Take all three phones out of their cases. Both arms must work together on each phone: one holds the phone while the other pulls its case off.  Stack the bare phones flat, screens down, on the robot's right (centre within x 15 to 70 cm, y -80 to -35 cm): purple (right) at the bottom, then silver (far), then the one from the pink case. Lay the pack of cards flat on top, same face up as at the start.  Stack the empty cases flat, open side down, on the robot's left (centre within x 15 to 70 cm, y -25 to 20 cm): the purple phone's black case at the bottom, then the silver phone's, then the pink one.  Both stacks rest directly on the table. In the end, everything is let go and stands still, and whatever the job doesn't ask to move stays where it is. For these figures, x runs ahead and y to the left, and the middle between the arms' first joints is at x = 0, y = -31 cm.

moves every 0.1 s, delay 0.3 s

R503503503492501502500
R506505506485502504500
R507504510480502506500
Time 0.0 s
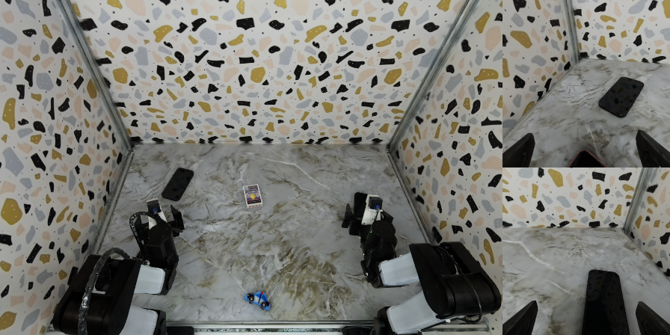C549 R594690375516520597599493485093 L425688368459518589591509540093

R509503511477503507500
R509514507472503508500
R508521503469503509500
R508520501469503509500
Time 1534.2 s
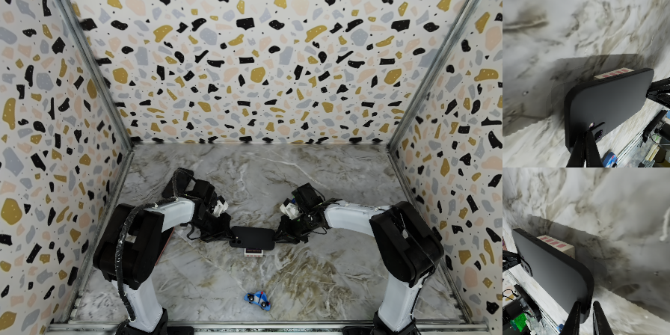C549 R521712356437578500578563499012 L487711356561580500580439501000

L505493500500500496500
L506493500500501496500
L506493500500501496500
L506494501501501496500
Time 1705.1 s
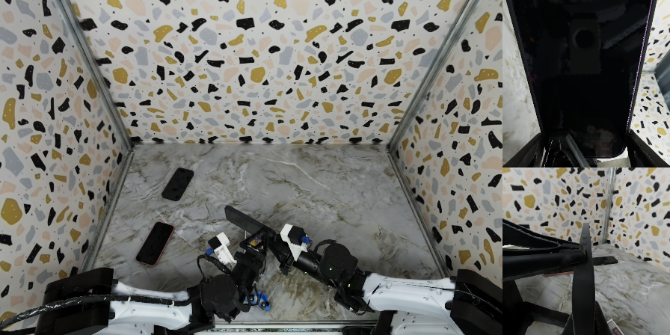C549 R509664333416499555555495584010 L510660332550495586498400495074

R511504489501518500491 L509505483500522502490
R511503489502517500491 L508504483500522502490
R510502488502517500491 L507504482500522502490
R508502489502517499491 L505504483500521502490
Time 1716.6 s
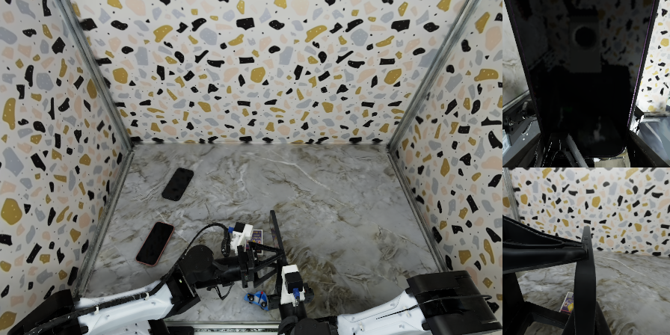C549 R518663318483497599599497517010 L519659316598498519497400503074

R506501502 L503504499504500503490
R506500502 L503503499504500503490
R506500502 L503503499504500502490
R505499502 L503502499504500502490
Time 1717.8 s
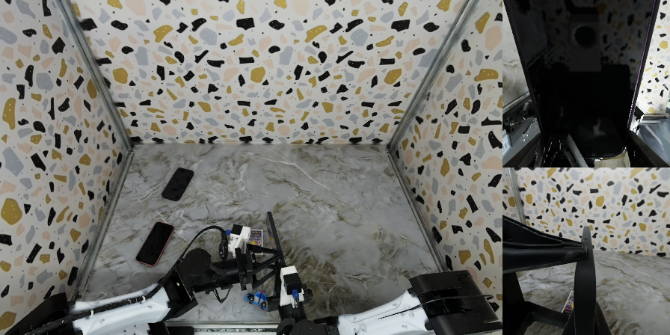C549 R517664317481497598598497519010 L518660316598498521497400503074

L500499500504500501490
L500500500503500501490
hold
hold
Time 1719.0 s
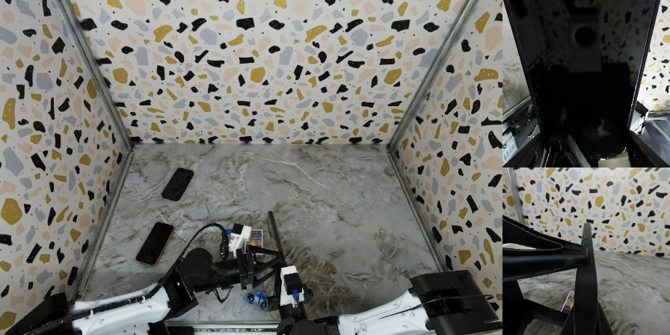C549 R518663317482497598598495518019 L519663315598503519503400498074

R499500499499499505500 L498465508504495486490
R499501499499499504500 L499467507504496487490
R499501499500499503500 L499469506505497488490
R499501499 L500471505505498489490
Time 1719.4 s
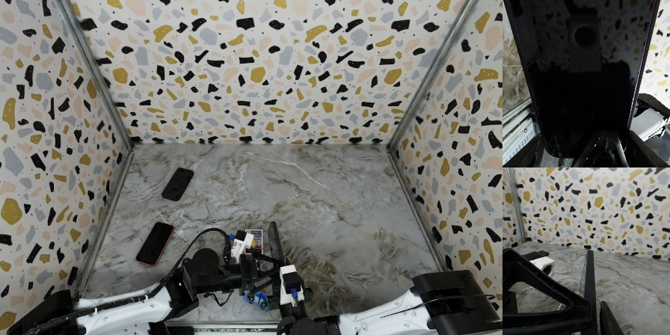C549 R518663318482497598598493518025 L519669313598511516511401503074

R499501499 L500474504506498490490
R499503499 L500478503505499491490
R500504499 L500482501505500493490
R501504499500500497500 L500487500504500495490
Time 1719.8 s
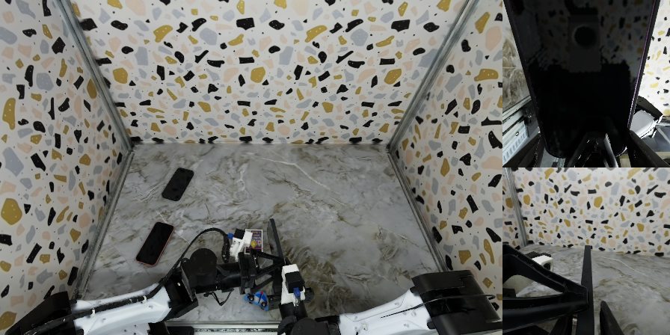C549 R518662318482497598598498518025 L519666314598507518507400504074

R502504500 L501493500502500498490
R502504500 L501497499
R502503500
R501502500
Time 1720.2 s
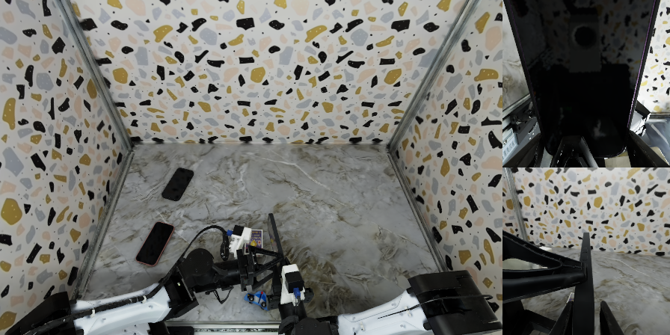C549 R518662318482497598598499518025 L518661315598500520500400500074

hold
hold
R500497500
R500497500
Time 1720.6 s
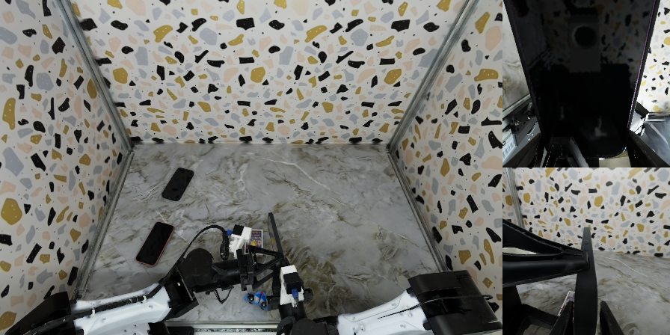C549 R518664318482497598598495518025 L518661315598499520499400500074

R499497500
R498498500
R498498500
R498497500
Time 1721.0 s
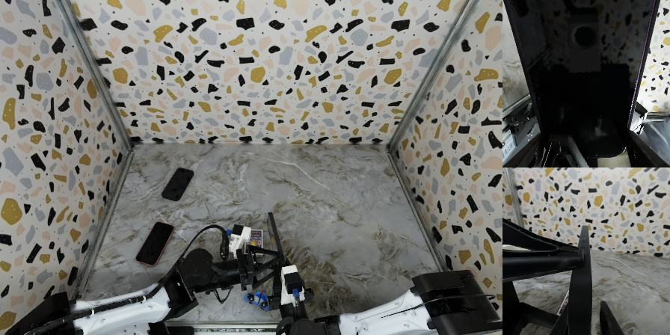C549 R518664318482497598598495518025 L518660315598499520499400500074

R498497499
R498497499
R499497500
hold
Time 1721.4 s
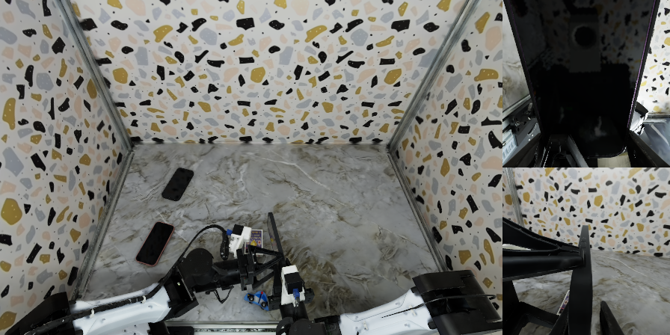C549 R518664318482497598598495518025 L518661315598500520500400500074

R500494500
R500489500
R500486500
R500485500
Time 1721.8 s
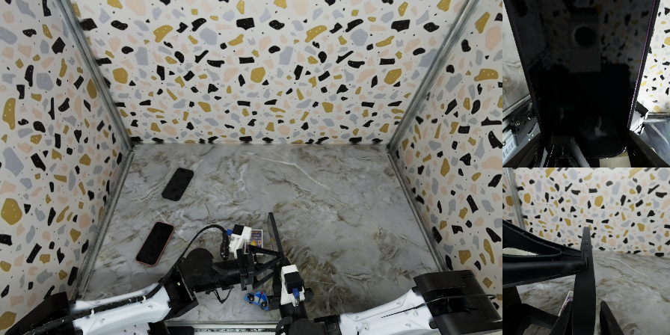C549 R518663318482497598598496518025 L519661315598500520500400500074

R500486500
R499487500501500496500
R500492500501500496500
R500497500501500496500
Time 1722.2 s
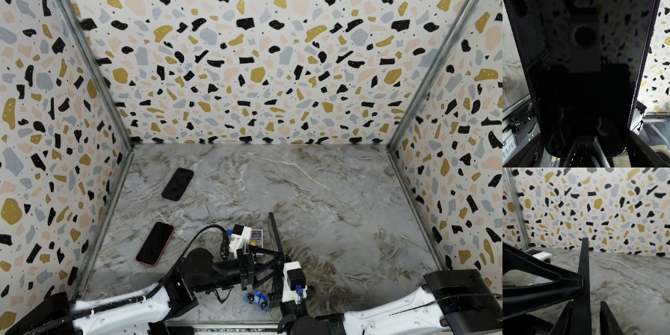C549 R518658318482497598598500518025 L519661315598500520500400500074

R500501500500501496500
hold
hold
hold
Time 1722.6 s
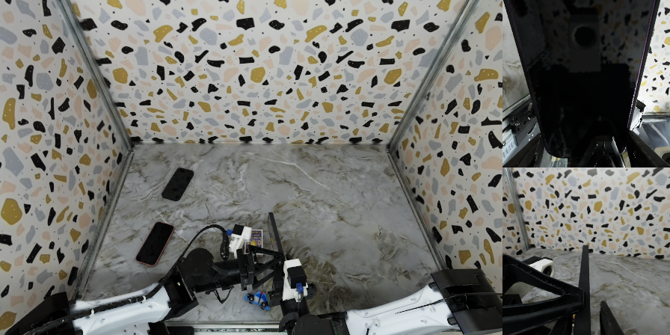C549 R518656318482497598598499518025 L519661315598500520500400500074

hold
hold
hold
R501499500500500501488
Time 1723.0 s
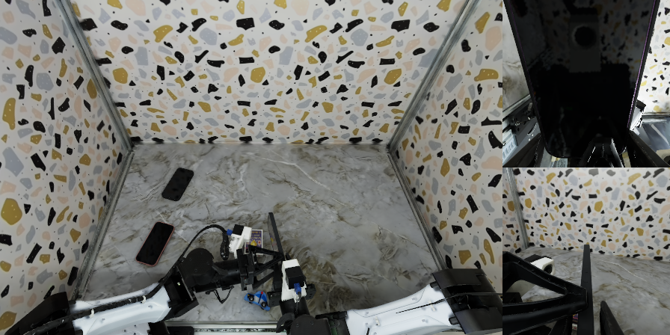C549 R518656318482497598598496518025 L519661315598500520500400500074

R501499500500500501488
R500499500500500501493
hold
hold
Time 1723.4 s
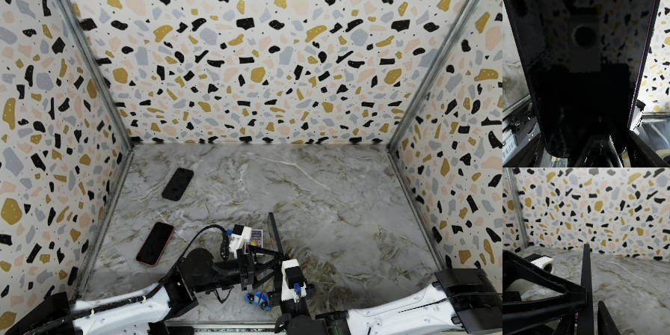C549 R518656318482498598598496518018 L519661315598500520500400500074

hold
hold
hold
hold
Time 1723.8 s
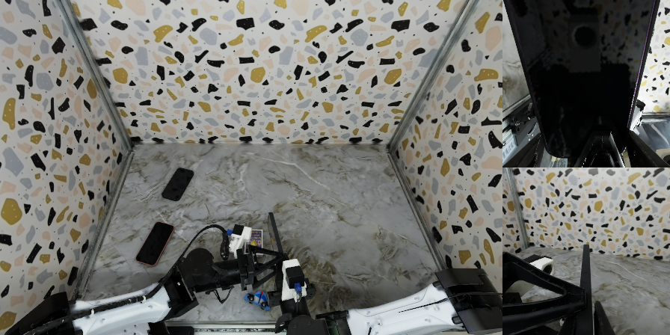C549 R518656318482498598598497518014 L519661315598500520500400500074

R500502500
R500503500
R500503500
R500503500
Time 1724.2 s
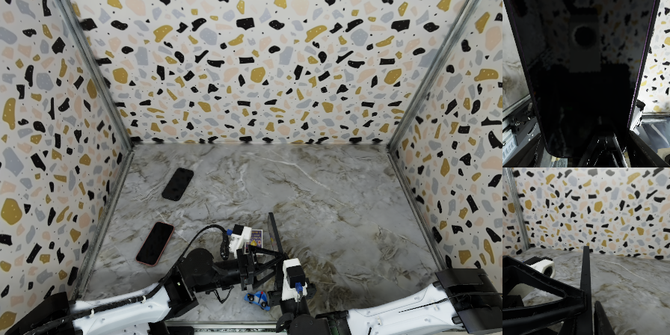C549 R518655318482497598598498518014 L519661315598500520500400500074

R501503500
R501503500
R501503500
R501503500
R501503500
R500503500
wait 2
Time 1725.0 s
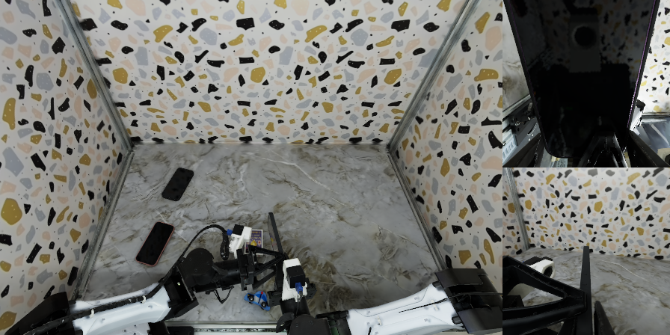C549 R518655318482497598598498518014 L519661315598500520500400500074

hold
hold
R501500500500500500495
R501499500500500500495
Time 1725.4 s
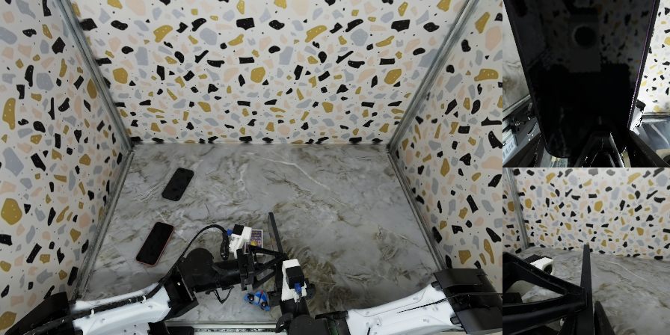C549 R518656318482497598598497518014 L519661315598500520500400500074

hold
hold
hold
hold
hold
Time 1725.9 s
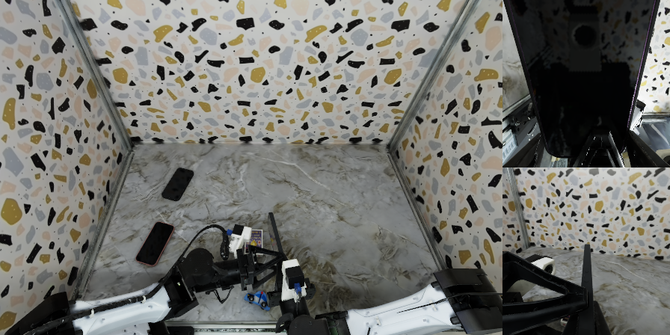C549 R518656318481498598598497519010 L519661315598500520500400500074

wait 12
R500500500500500500490
R500500500500500500490
R500500500500500499492
R500501500500500498492
R500501500500500498492
hold
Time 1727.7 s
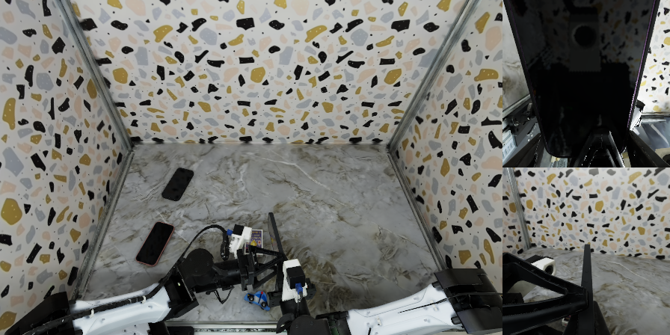C549 R518656317481498598598498519009 L519660315598500520500400500074

hold
hold
hold
hold
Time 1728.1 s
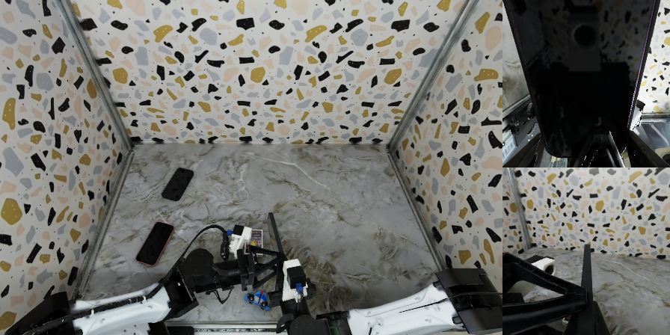C549 R518656317480498598598499520009 L519660315598500520500400500074

hold
hold
hold
L504501502501502500490
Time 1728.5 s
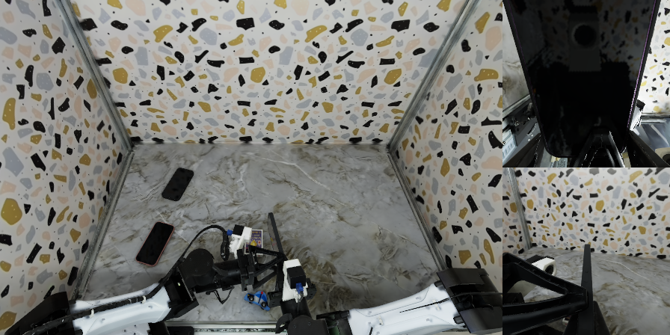C549 R518656317480498598598499520009 L519661315598500520500400500074

L509500503501504499490
L513500503501506499490
L514500504501505500490
R494501499500497500493 L511500503500504500490
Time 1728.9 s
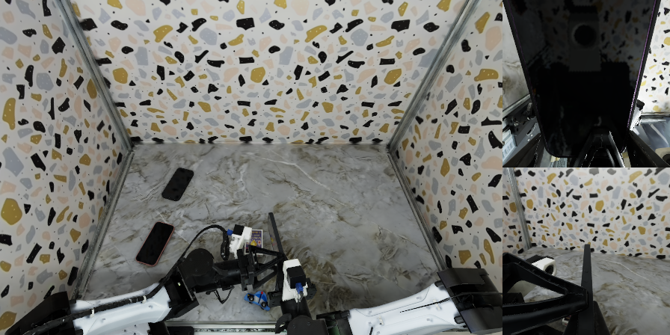C549 R518656318481498598598498519009 L519660315598499519499400500074

R492501499500496500493 L510500502
R491502498500495501493 L511501502
R491503497499495501493 L511502503500501501490
R490503497499495502493 L512502502
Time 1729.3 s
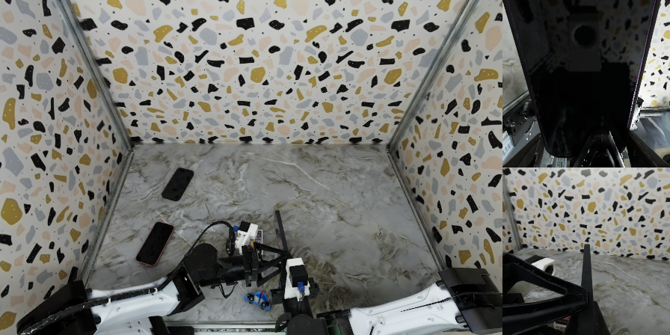C549 R521655318487497599599496513008 L522660316599497515497400499074

R489503496499494502493 L512501502500501500490
R488503495499494502493 L512501502
R488504495499494502493 L513501501
R487504494499494503493 L513501501500502501490
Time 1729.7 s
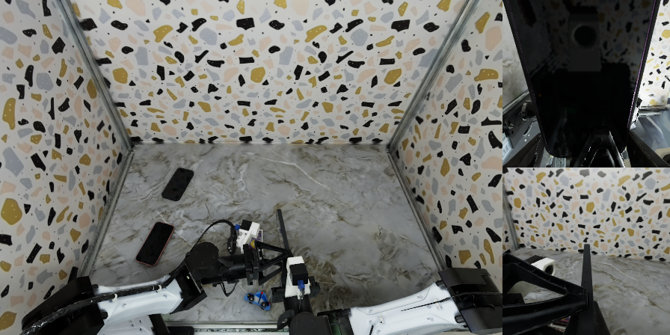C549 R521655319488497599599495512008 L522660317599496514496400498074

R486504494499494504493 L512501501
R486504494499493504493 L511501500
R485504493499493504493 L511501499
R485504493499493504493 L511501500
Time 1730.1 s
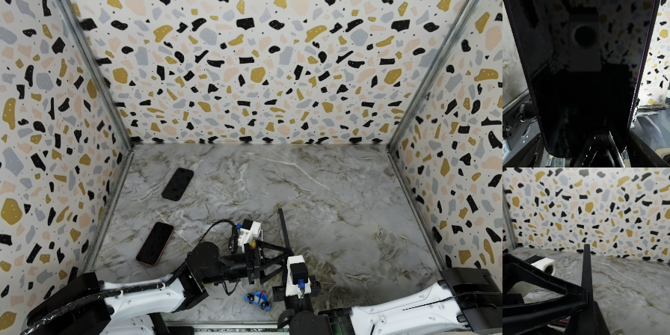C549 R522655320488497599599494511009 L523659317599494513494400498074

R485504493499493504493 L511502500
R485504493499493504493 L511502500
R485504493499493505493 L510502500
R485504492499493505493 L510502500
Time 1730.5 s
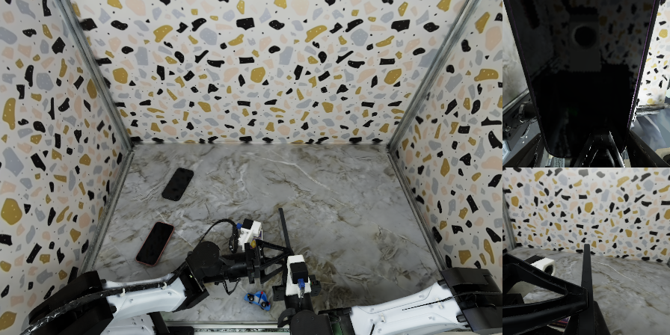C549 R522655320489497599599493511009 L523659318599494513494400498074

R485505492499493505493 L510502500
R485505492499493505493 L510503500
R485505492499493505493 L510503500
R485505492499493505493 L510503500
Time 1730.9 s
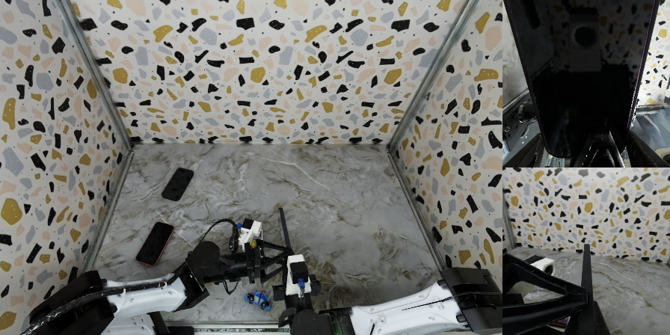C549 R522654320489497599599493511009 L523659318599493513494400498074

R485505492499493505493 L510503500
R485505492499493505493 L511502500
R485505493499493505493 L512502501
R485505493499493505493 L514502501500502502490
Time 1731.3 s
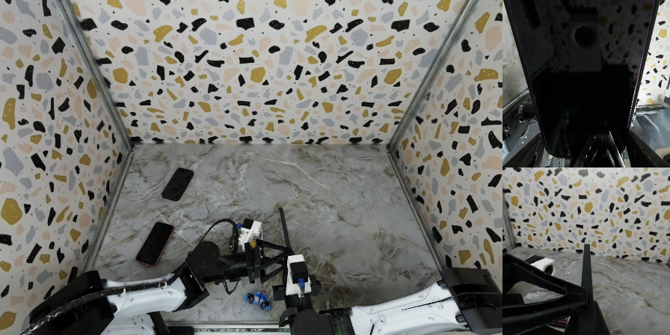C549 R522654320489497599599493511009 L523659318599493513494400498074

R485505492499493505493 L515501501
R484504492499493505493 L515501501
R483504491499492505493 L515499500500502501490
R483503491499492505493 L516499500
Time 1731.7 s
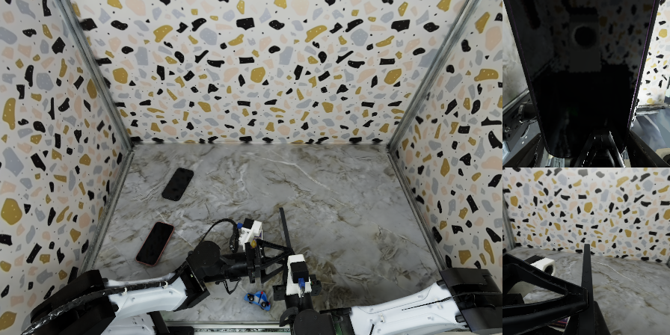C549 R523655320489497599599493511009 L524659318599493513494400498074

R482503490499492505493 L517498499500503500490
R482503490499492505493 L517497499500503500490
R481503490499492505493 L518497499501503500490
R481503489499491506493 L517497498500503501490
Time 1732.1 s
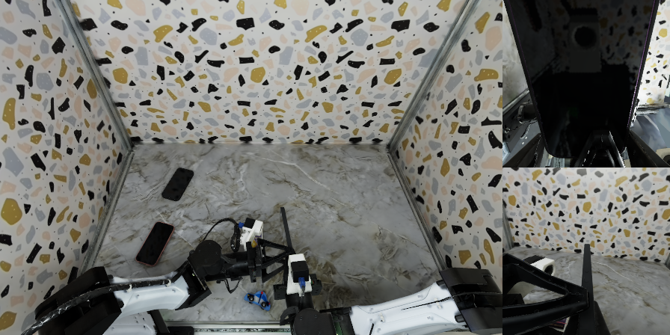C549 R523655321490497599599492510009 L524660318599493512493400498074

R480503489499491506493 L517497498
R480503488499491507493 L516497497500503501490
R479503488499491507493 L516497497
R479503488499491507493 L516497498
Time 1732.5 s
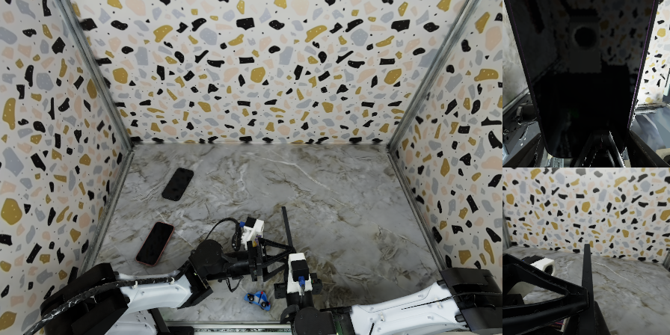C549 R524655321491497600599491509009 L525660319599492512492400498074

R479503488499491507493 L515498498
R479504488499491507493 L515498498
R479504488499491507493 L515498498
R479504488499491507493 L515498498
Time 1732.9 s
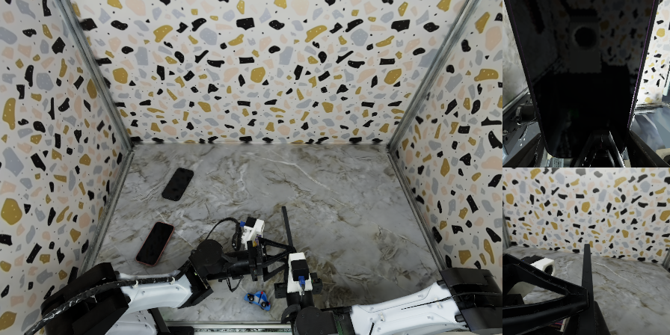C549 R524655321491497600599491509009 L525659319599491512492400498074

R479504488499491507493 L515498498
R479504487499491507493 L515498498
R479504488499491507493 L515498497
R479504488499491507493 L516498497
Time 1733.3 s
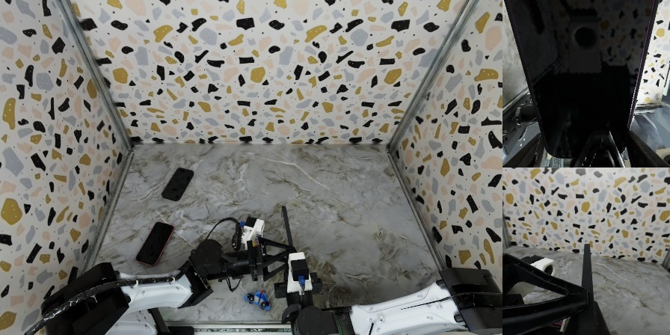C549 R524655321491497600599491509009 L525659319599491512491400498074

R479504487499491507493 L517498498
R479504488499491507493 L518498498500503501490
R479504487499491507493 L519497498501503501490
R479504487499490507493 L520496498501503501490
R478504487499490508492 L521495498501504501490
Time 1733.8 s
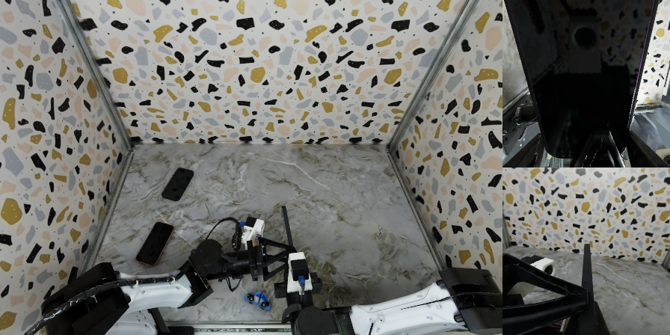C549 R524655321491497600599491509009 L525659319599491511491400498074

R478503487499490508493 L522495498501504500490
R477503486499490508493 L521495497501504500490
R476502485499490508493 L519494496501503500490
R476502485498489508492 L518494495501503501490
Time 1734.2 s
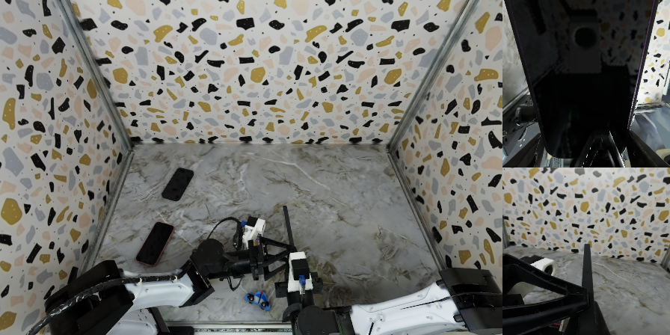C549 R524655322492497600599490508009 L526660319599491511491400498074

R476501485498489509492 L519494495501503501490
R476502485498489508492 L519494495501503501490
R475502485499489508492 L518494495501504501490
R474501485499489507492 L518493495501504500490
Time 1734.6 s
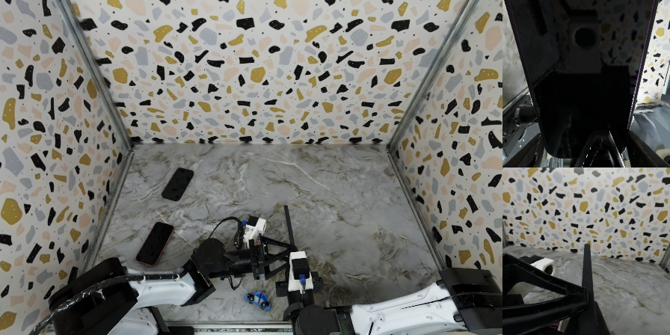C549 R525655322492497600599490507009 L526660320599491511491400498074

R474500484499489507492 L518492495501503500490
R474500484499489507493 L517492496501503500490
R474500485499489507493 L517492496501503500490
R474500485499489508492 L517492495501503500490
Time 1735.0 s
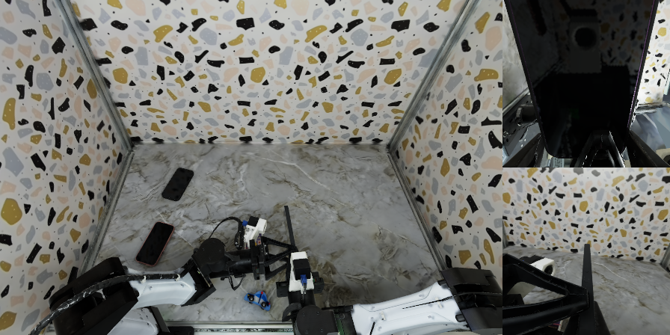C549 R525656322492497600599491508009 L526660320599491510492400498074

R474500485498489508492 L517493495501503500490
R475500485498489508492 L517493495501503500490
R475500485498489508492 L517494495501503500490
R474502484499489507492 L517493495501503500490
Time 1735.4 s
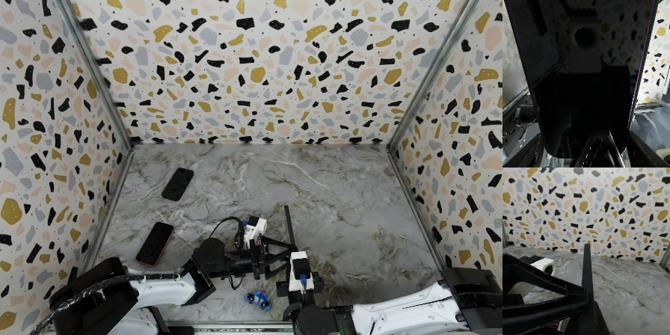C549 R525655322492497600599490508009 L526660320599491510491400498074

R473501484499489507492 L517492495501503500490
R473500484499489507492 L517491495501503500490
R473499484499489507492 L517491495501503500490
R474499484499489508492 L515492495
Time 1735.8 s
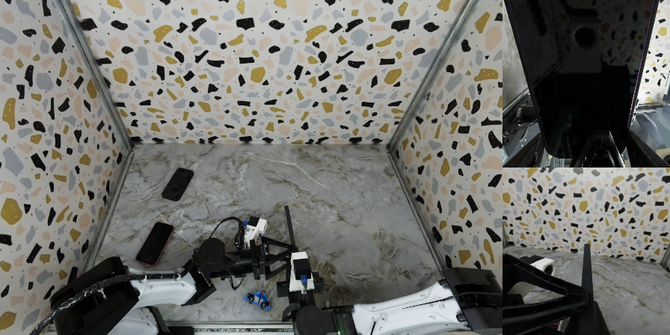C549 R525656322492497600599491508009 L527660320599491510492400498074

R474499485498489508492 L514493494
R474499485498489508492 L513494494500502501490
R474500484498489508492 L512495494
R474501484499489508492 L511495494
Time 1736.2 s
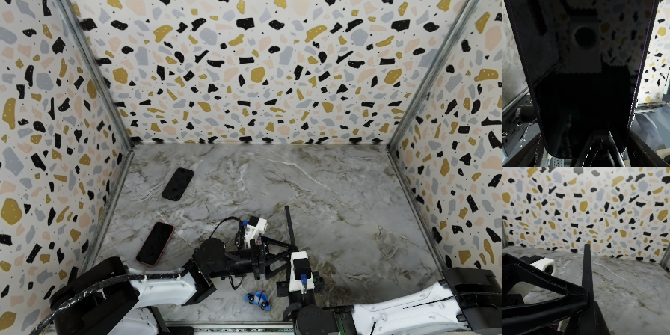C549 R525655322492497600599490508009 L527660320599491510491400498074

R473500484499490507492 L510495494500502501490
R473500484499490506492 L509495493
R474499484499490507492 L508495493500501501490
R475498485499490507492 L507496493
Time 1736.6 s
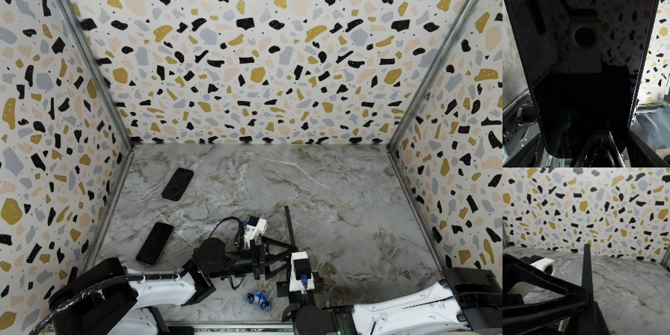C549 R525656322492497600599492508009 L527660320599492510492400498074

R475498485499490507492 L507496493500501502490
R475499485499490506492 L506497493
R476500485499490506492 L506498493500500502490
R476501486499490505492 L505498493
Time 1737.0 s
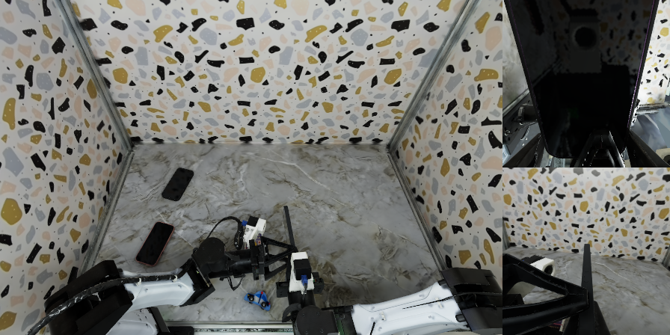C549 R525655322492497600599493508009 L526660320599493511493400498074

R476501486499490504492 L505498493
R477501487499491504492 L504499493
R477502487499491503492 L504500493499500501490
R477502487499491503492 L503500493
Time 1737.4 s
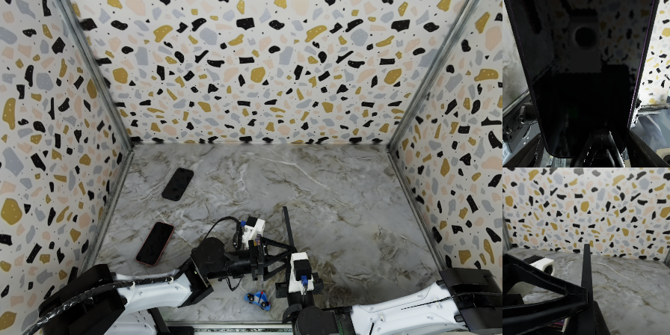C549 R524655321491497600599494509009 L525660319599495511495400498074

R478502487499491503492 L502501493499500502490
R479503488499491503492 L502502493
R479504488499491503492 L502503493499499502490
R480504488499491502492 L502503493
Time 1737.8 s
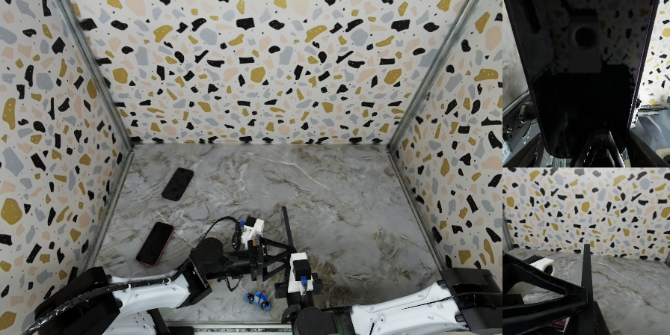C549 R524655321491497600599495509009 L525660319599495512495400498074

R481504489499492502492 L501503494
R481504490499492502492 L500503494
R482504490499492502492 L500503494499499502490
R482504490499492502492 L498504494
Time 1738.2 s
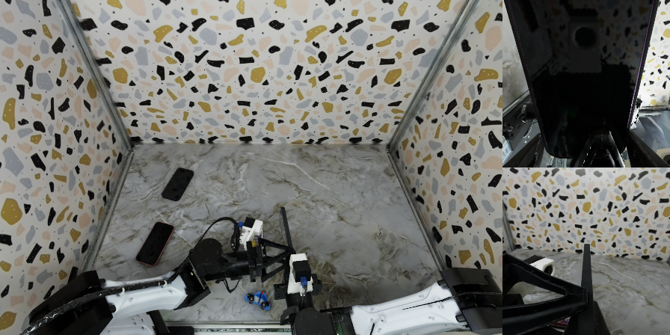C549 R523655321490497599599496510009 L524659318599496513497400498074

R483504491499493501492 L496504494
R484505492499493501492 L494505494499498502490
R485506492499493501492 L492506494499497502490
R487505494500494501492 L492506495498497502490
